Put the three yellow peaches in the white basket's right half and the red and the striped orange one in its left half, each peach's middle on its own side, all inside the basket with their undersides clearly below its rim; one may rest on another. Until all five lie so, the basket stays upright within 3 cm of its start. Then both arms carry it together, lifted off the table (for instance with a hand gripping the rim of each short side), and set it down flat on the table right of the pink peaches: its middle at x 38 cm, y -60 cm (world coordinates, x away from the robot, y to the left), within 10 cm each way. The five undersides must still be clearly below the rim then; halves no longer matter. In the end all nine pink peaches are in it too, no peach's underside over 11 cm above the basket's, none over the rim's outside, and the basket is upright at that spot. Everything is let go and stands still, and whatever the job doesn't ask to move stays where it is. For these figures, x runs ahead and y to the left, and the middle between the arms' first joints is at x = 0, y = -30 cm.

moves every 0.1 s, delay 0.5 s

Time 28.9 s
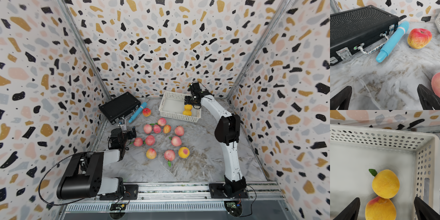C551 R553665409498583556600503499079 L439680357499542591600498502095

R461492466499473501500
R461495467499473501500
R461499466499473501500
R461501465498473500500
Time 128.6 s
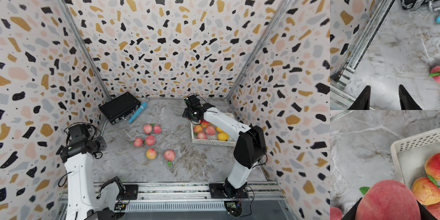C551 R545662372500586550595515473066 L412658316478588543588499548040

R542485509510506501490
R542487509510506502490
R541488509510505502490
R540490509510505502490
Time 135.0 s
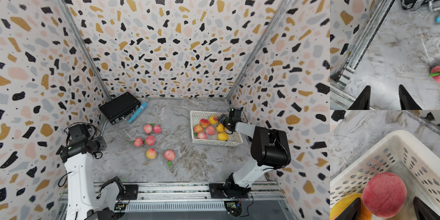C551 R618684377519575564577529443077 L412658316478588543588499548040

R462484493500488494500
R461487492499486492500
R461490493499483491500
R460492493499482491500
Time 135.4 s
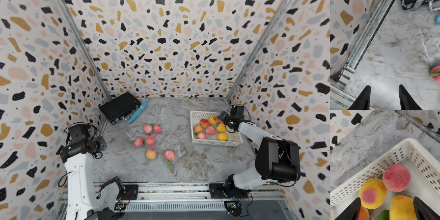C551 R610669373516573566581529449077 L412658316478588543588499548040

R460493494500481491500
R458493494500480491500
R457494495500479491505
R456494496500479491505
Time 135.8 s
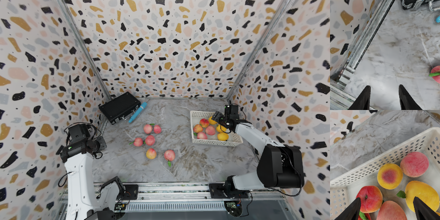C551 R596665369508574567589525461077 L412658316478588543588499548040

R455493497501479492500
R455491499501479492500
R454490501502479493500
R453490503502478493500
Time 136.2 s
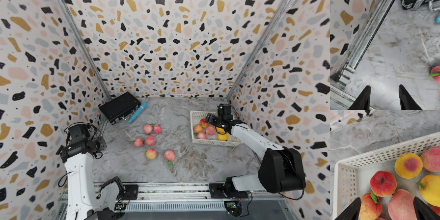C551 R583664366500576565596517480078 L412658316478588543588499548040

R452493504501478493500
R451497503500478493500
R451498502500478493500
R451498501500478494500
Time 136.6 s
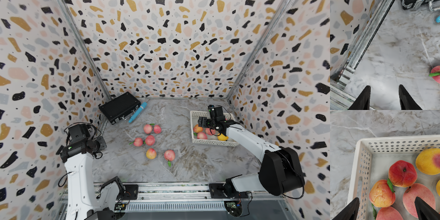C551 R569665362492578562600509502081 L412658316478588543588499548040

R451498501500478494500
R450498501499478494500
R449498501499478493500
R449499500499478493500
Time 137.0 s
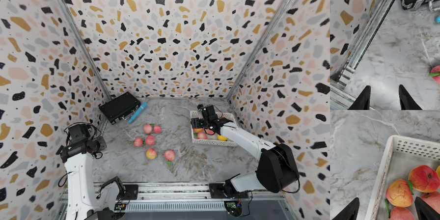C551 R556665361484580558597502524081 L412658316478588543588499548040

R450501499499477493500
R451502498499477494500
R451503497499477494500
R450503496498477494500
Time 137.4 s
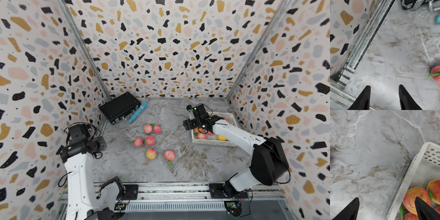C551 R542665360477582552589496545081 L412658316478588543588499548040

R449504496498478494500
R449504496498479494500
R451506495498481494500
R452506494498483494500
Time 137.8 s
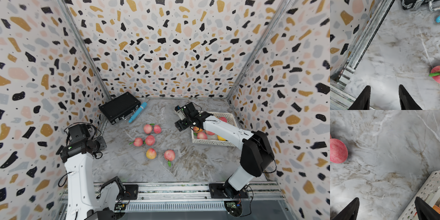C551 R528666359472585544576491564081 L412658316478588543588499548040

R466506495499488496500
R470506495499491497500
R473506496499493498500
R470505499499494499500
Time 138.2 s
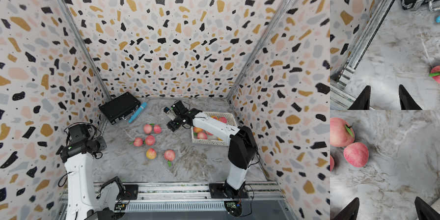C551 R513666358469588536560489579081 L412658316478588543588499548040

R473505498499495499500
R477507497499497499500
R480507498
R482507499
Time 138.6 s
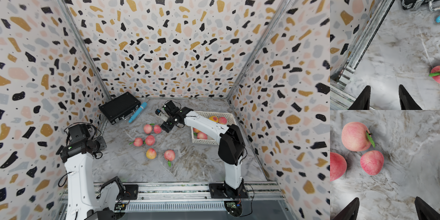C551 R503667357469590531550487586081 L412658316478588543588499548040

R482507501
R483507502500499500500
R482506502
R483507501
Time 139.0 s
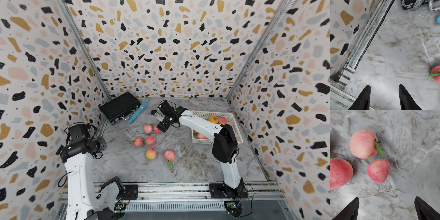C551 R497668356469590529546487588081 L412658316478588543588499548040

R486506500
R488505501
R490504502
R490503502
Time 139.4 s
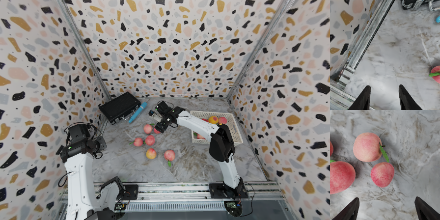C551 R494669356469591528544487589081 L412658316478588543588499548040

R491504502
R491504502
R491504502
R491504502
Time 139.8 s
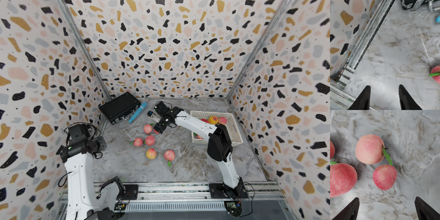C551 R492670356469591528543488589081 L412658316478588543588499548040

R491504502
R491504502
R491504502
R492503501
R495502501
R497499502
R498498503
R498498503
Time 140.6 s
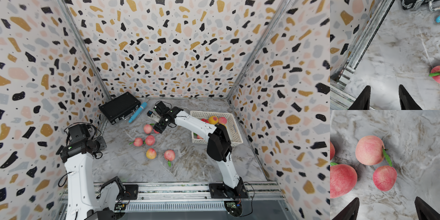C551 R491670356468591528543488589081 L412658316478588543588499548040

R499499502
R499500502
R499500502
R499500502
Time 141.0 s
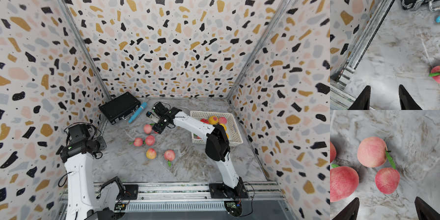C551 R490671355468591527543488589081 L412658316478588543588499548040

R499500502
R499500502
R499499502
R499499502
R499499502
hold
R499507503
R499515504
R499528505
R501541505
R501547506
R499546507
R497536508
